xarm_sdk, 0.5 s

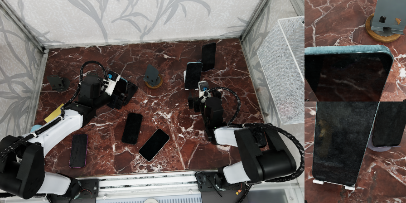R 381 -267 77, 92 -1 -40, 6 -98 18, 91. L 396 115 110, 62 -45 -64, -58 -81 1, 90. Camera 13 -34 864, 39 0 -92, -5 -100 -2
right.set_servo_cartesian([381.1, -267.2, 77.3, 155.6, -64.0, 25.9])
right.set_gripper_position(850)
left.set_servo_cartesian([396.1, 115.4, 110.0, 179.2, -49.9, -35.2])
left.set_gripper_position(841)

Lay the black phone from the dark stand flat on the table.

right.set_servo_cartesian([381.1, -267.2, 77.3, 155.5, -64.1, 25.9])
left.set_servo_cartesian([418.4, 106.4, 110.7, 179.6, -52.0, -33.8])
left.set_gripper_position(849)
